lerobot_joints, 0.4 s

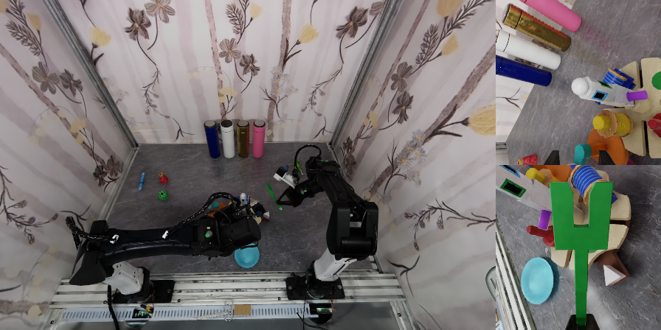R joints -3 94 71 -73 -46 -50, 273 -194 155, -3 72 -69, 70 -47 -53, 5. L joints -77 90 74 -43 -54 2, 211 -24 221, 87 -13 -48, -48 -49 -73, 27. Camera -141 -59 877, 64 -1 -77, -2 -100 0
{"right_j1.pos": -2.8, "right_j2.pos": 93.5, "right_j3.pos": 70.9, "right_j4.pos": -72.6, "right_j5.pos": -45.9, "right_j6.pos": -50.3, "right_grip.pos": 5, "left_j1.pos": -77.1, "left_j2.pos": 90.2, "left_j3.pos": 73.7, "left_j4.pos": -42.5, "left_j5.pos": -54.4, "left_j6.pos": 2.0, "left_grip.pos": 27}

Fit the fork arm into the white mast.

{"right_j1.pos": 4.2, "right_j2.pos": 97.0, "right_j3.pos": 71.8, "right_j4.pos": -71.9, "right_j5.pos": -57.6, "right_j6.pos": -65.1, "right_grip.pos": 0, "left_j1.pos": -76.9, "left_j2.pos": 95.2, "left_j3.pos": 79.4, "left_j4.pos": -43.8, "left_j5.pos": -55.6, "left_j6.pos": 25.6, "left_grip.pos": 28}
